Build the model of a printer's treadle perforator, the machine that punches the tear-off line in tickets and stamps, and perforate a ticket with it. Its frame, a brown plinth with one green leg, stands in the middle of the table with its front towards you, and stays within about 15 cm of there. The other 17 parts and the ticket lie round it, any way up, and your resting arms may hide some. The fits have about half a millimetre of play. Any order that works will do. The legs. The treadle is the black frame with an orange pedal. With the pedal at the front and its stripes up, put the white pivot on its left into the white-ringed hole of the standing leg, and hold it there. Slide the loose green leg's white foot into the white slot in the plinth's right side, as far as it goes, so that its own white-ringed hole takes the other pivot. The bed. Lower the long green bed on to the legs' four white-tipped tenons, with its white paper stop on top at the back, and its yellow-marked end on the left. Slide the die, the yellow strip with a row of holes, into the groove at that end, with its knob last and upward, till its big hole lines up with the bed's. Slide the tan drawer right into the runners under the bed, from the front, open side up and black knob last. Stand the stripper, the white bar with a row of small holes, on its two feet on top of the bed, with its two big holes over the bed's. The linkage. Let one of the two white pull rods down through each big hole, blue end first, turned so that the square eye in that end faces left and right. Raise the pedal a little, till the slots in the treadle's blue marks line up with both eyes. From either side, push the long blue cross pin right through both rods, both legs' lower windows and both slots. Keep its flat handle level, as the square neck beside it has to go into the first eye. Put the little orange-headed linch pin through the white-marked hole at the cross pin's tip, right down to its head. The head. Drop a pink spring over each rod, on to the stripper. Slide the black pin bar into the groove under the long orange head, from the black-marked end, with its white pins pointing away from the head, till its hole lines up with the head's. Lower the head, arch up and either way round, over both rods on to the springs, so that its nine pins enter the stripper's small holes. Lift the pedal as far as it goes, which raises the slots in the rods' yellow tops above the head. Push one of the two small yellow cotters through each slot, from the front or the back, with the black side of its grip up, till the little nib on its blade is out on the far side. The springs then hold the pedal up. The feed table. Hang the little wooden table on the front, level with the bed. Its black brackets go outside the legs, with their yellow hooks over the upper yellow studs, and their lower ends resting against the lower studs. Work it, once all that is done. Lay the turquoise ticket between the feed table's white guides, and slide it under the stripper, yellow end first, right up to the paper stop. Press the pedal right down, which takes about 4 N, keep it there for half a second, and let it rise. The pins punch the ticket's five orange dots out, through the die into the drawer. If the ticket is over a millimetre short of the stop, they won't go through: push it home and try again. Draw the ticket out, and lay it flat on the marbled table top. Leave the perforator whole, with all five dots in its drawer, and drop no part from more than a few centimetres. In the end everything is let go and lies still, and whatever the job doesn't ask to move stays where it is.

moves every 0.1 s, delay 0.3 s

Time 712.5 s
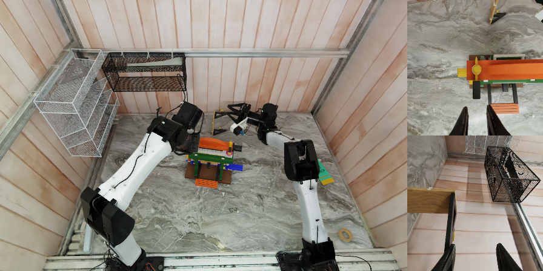C550 R530677440409495541502400491048 L488659374507587549599501485022

R501489500
R501486500
R501483499
R501480499
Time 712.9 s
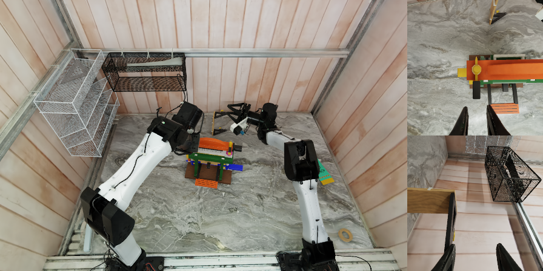C550 R530677440409495541502400492048 L488659374507587549599501485022

R501477499
R501477499
R502477498
R502478498503500501500
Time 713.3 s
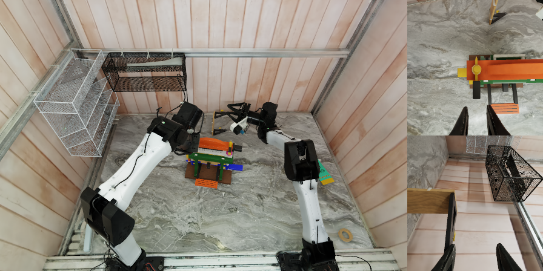C550 R530677440409496541502400495048 L488659374507587549599501485022

R501477498503500501500
R502477498504500501500
R502477498504500501500
R501478498504500501500
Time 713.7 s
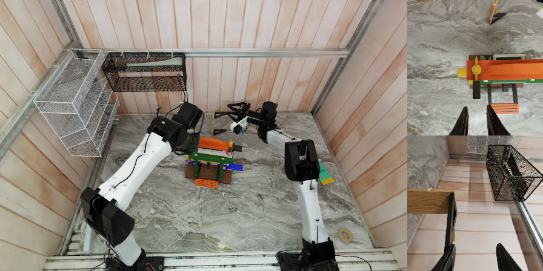C550 R530677440409497541501400496048 L488659374507587549599501485022

R501480498504500501500
R501480498505500501500
R501480498505500501500
R501481498506500501500
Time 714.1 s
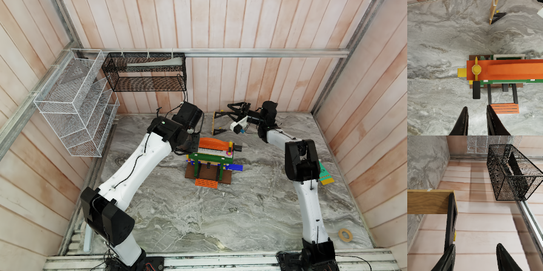C550 R530677440409499541501400499048 L488659374507587549599501485022

R501481499506500501500
R501481499506500501500
R501482499506500501500
R501482499506500501500
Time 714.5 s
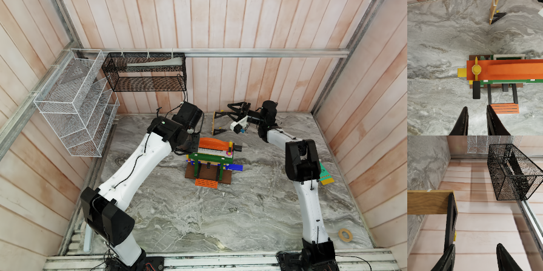C550 R530677440409499542501400500049 L488659374507587549599501485022

R501483499506500501500
R501487500505500501500
R500492500504500501500
R500497501
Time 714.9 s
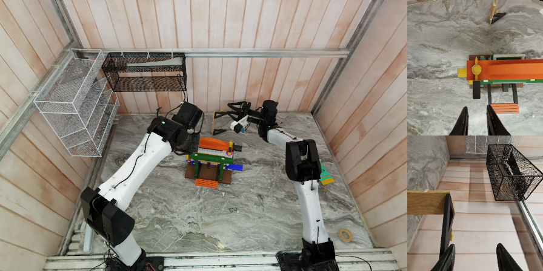C550 R530675440409499542501400499049 L488659374507587549599501485022

hold
hold
hold
hold
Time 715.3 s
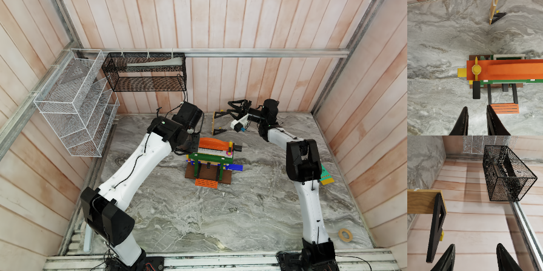C550 R530672440409496541502400495049 L488659374507587549599501485022

hold
R500502501
R500503501
R500504500
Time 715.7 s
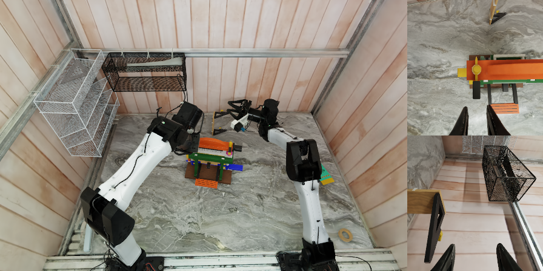C550 R530672440409496541502400494049 L488659374507587549599501485022

R500504500
R504504503498501499500
R508504505498502499500
R510504507497502499500
R512505508496502499500
R514506509495503499500
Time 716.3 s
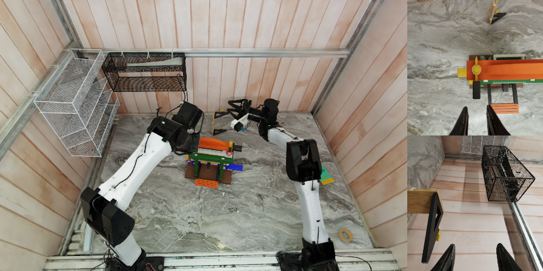C550 R530671440409496541502400494049 L488659374507587549599501485022

R515509510494503499500
R513512509494503499500
R512511509494503499500
R512513509493503498500
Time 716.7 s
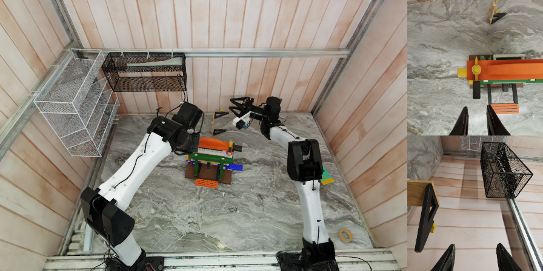C550 R533669442410496543502400494049 L488659374507587549599501485022

R513515510493503498500
R511520509494503498500
R508526507494502499500
R504533505495502499500
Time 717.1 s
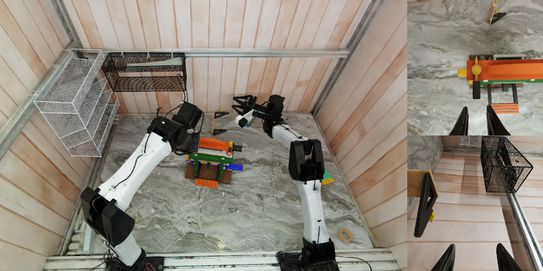C550 R537668443411497545501400496049 L488659374507587549599501485022

R502539504495501499500
R502542504495501499500
R502544503495501499500
R502543502495501499500
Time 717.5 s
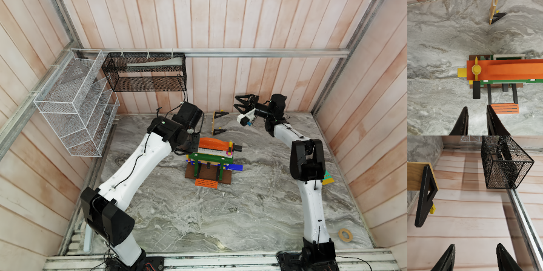C550 R539669445411497546501400497049 L488659374507587549599501485022

R502541501496501499500
R502538501496501499500
R502533501496501499500
R502533501496501499500
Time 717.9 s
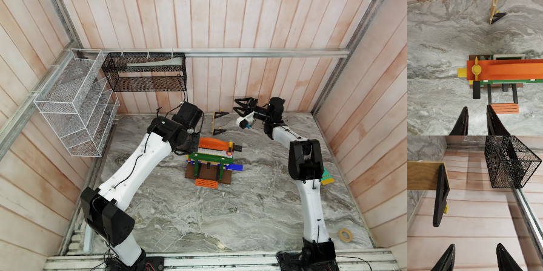C550 R539674445411498546501400497049 L488659374507587549599501485022

R502533501496501499500
R502536501495501499500
R502538501495501499500
R502535501494501499500
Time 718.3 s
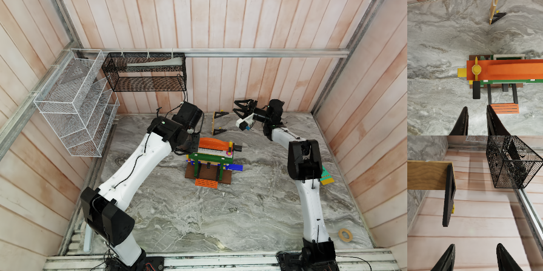C550 R539676445411497546501400496049 L488659374507587549599501485022

R502532500495501499500
R502529500495501499500
R503528500495501499500
R502527500495501499500
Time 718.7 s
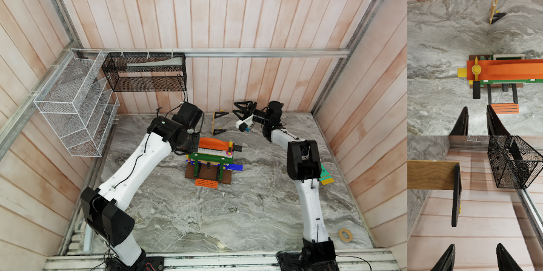C550 R538679445411497546501400496049 L488659374507587549599501485022

R502527500495501499500
R502525501495501499500
R502517501497501499500
R502507501
